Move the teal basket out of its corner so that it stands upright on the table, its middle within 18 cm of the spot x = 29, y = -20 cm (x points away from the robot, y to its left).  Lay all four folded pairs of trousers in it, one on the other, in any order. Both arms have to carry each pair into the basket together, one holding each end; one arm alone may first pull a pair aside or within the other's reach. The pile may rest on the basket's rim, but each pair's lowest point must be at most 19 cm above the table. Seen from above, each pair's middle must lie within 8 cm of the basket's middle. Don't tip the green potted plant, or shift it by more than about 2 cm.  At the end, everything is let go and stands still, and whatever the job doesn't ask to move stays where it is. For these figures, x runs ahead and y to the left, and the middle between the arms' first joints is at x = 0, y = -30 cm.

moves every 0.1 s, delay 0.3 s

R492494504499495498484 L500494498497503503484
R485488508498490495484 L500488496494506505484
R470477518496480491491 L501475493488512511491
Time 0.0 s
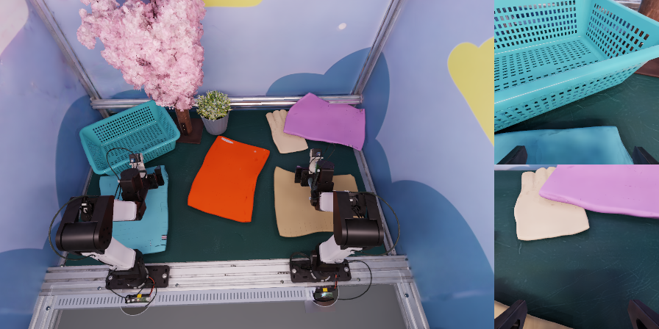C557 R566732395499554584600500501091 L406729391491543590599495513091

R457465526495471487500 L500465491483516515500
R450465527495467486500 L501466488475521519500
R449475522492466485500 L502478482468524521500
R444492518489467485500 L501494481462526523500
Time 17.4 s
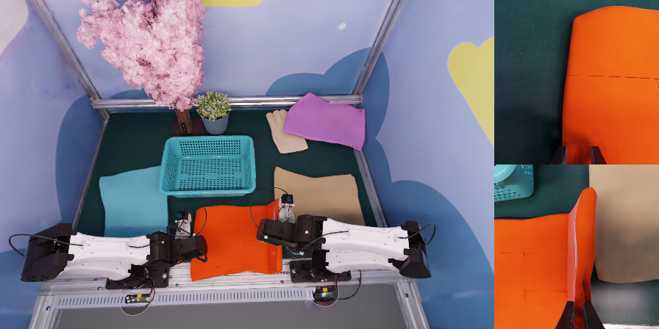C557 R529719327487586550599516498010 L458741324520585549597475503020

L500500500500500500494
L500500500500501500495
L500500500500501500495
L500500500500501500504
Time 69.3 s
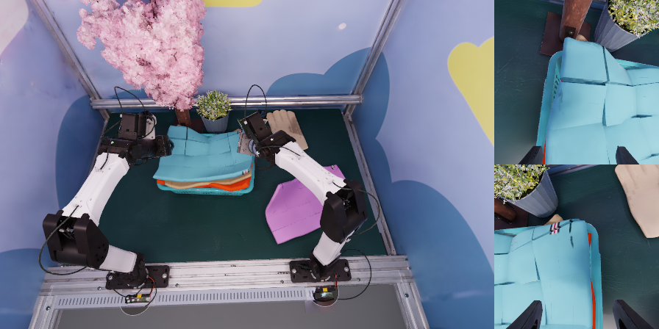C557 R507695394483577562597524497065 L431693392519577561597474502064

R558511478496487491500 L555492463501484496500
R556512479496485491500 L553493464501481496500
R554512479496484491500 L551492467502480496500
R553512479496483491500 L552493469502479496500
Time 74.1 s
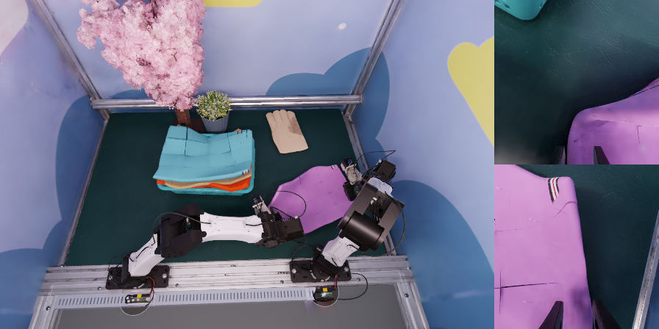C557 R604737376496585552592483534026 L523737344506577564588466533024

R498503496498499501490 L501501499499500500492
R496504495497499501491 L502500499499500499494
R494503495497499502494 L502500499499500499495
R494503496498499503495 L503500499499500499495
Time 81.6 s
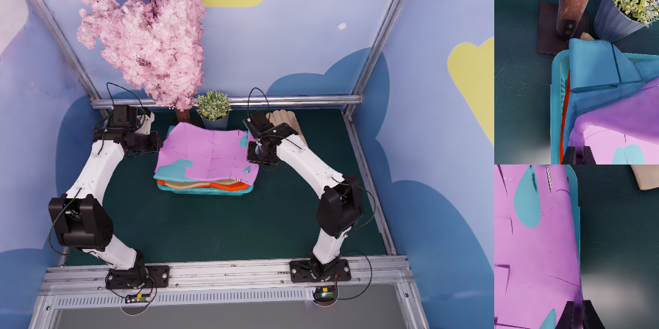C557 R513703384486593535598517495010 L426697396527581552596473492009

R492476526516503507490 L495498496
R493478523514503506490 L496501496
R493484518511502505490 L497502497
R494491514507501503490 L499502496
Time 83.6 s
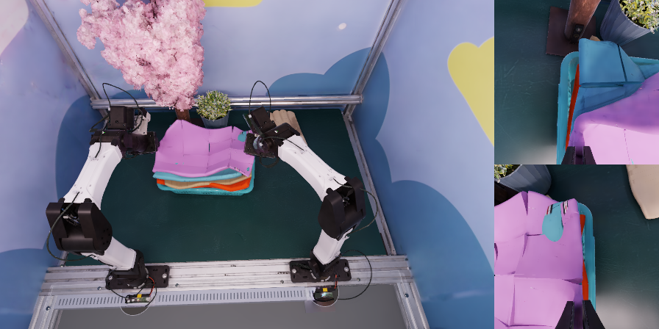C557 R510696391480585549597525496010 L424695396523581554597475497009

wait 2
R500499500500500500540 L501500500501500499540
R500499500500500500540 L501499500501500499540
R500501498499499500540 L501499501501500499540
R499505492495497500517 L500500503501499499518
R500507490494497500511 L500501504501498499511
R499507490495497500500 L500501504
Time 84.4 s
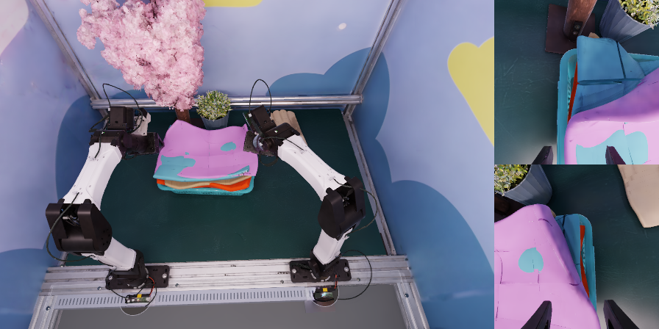C557 R510695394482583553597525494051 L424695394524581553597475495050

R499507490495497500500 L500500504
R498505492496497500500 L499499504
R499504494497498499500 L499499504
R499503496 L499499502
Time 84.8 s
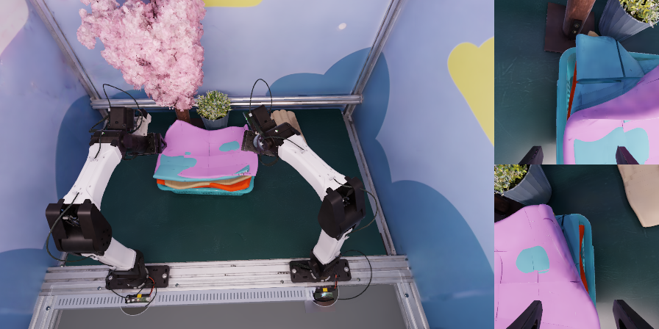C557 R510695394482583552597525494065 L424696394524581553597475495064

R499501498
R503489499 L495490500
R508477499 L490478499
R519464492 L480465491
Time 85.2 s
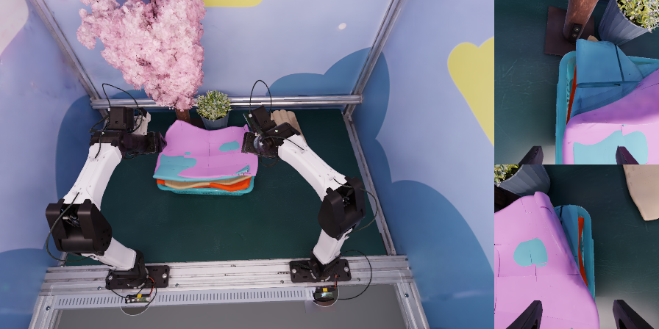C557 R510696392481585549597525494065 L424695395524580555596474496064

R530458485 L470458483
R544465467 L459469464497502501500
R552467453 L455475449497504500500
R552473449 L458480443497505500500
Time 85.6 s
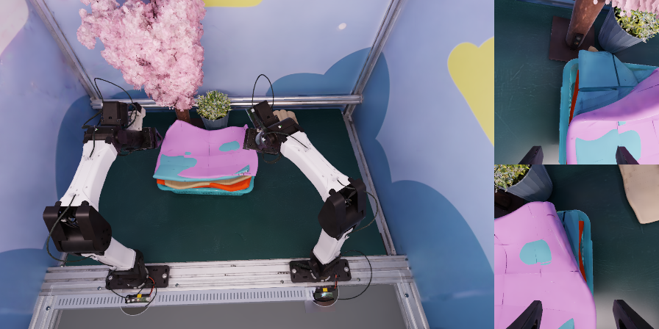C557 R513690392481585549597525495065 L420688395523579557596474498064

R548484450 L465482446498507500500
R536494461498498499500 L477488457498508500500
R528501468496497499500 L484490465498508499500
R515503480497497499500 L495493477498508499500
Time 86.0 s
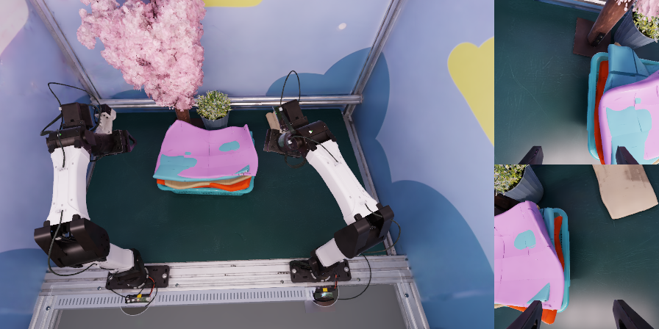C557 R529678380481583552596526494065 L403680383520580557597474502064

R507504488498498499500 L503493486499507499500
R501504494 L507494492500507499500
R501504496 L507495495500505499500
R501502497 L506495496501504499500
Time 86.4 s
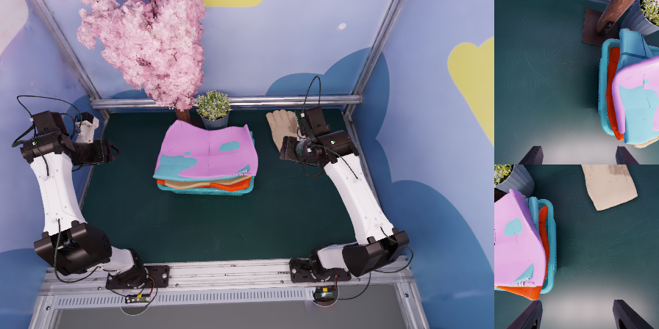C557 R538676372481584551597525494065 L396678374521581555597474501064

R501502497 L504495497501503499500
R501501497 L504495498
L502496498
L501498499
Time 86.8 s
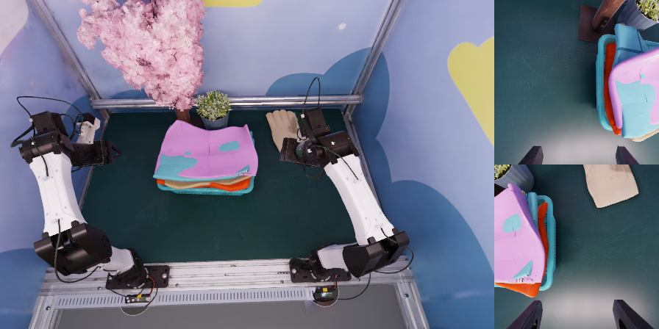C557 R538677371481585549597525495065 L397678373523581554597474498064

hold
hold
hold
hold
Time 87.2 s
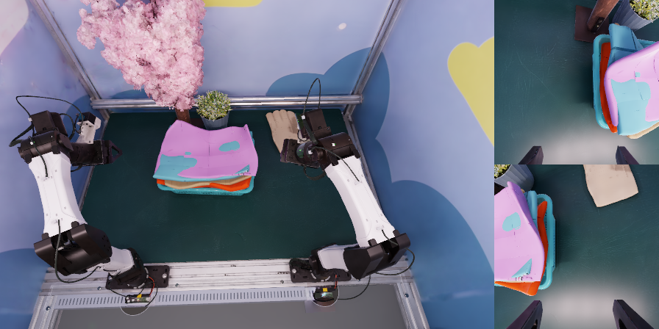C557 R538677371481585550597525495065 L398676372525580554596473496064

hold
hold
hold
hold
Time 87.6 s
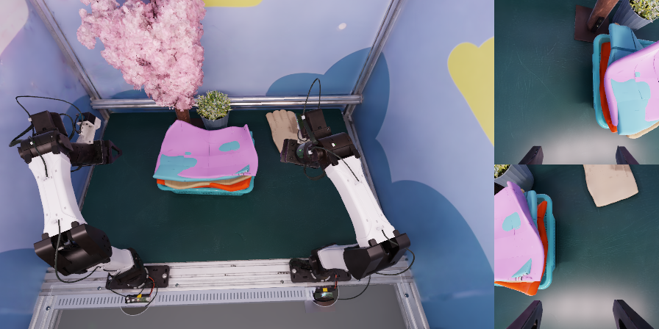C557 R538677371481585550597525495065 L398676372525580554596473496064

hold
hold
hold
hold
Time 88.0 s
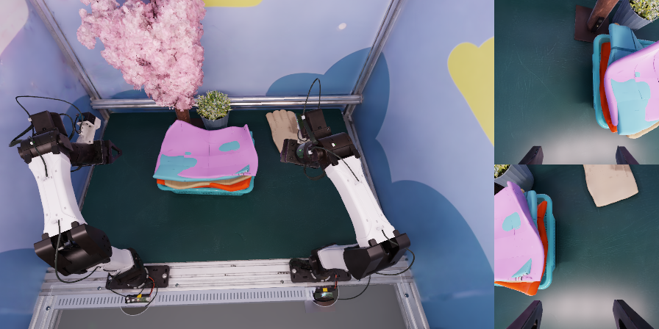C557 R538677371481585550597525495065 L398676372525580554596473496064

hold
hold
hold
hold
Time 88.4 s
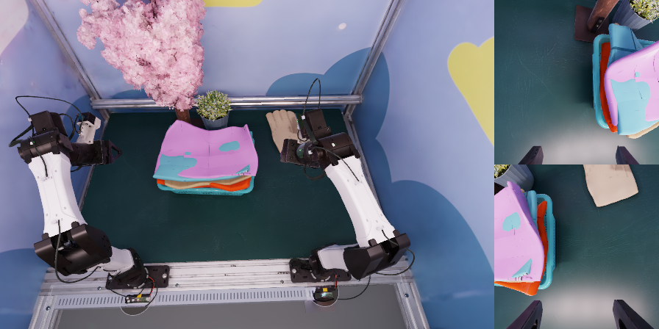C557 R538677371481585550597525495065 L398676372525580554596473496064

done
